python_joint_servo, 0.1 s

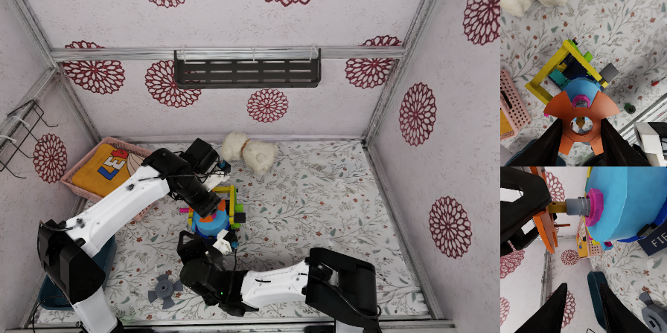R joints 76 101 52 28 44 105, 218 115 173, 83 50 -25, -21 -15 -97, 44. L joints -38 103 101 -72 1 7, 309 62 212, 23 -19 -95, -71 -71 -3, 49. Camera -136 -55 900, 65 -1 -76, -2 -100 0
right.servo_j([1.331, 1.759, 0.902, 0.485, 0.761, 1.826])
right.gripper.move(0.044)
left.servo_j([-0.662, 1.797, 1.763, -1.250, 0.018, 0.121])
left.gripper.move(0.049)

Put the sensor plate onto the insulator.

right.gripper.move(0.045)
left.servo_j([-0.655, 1.787, 1.733, -1.210, 0.022, 0.128])
left.gripper.move(0.038)
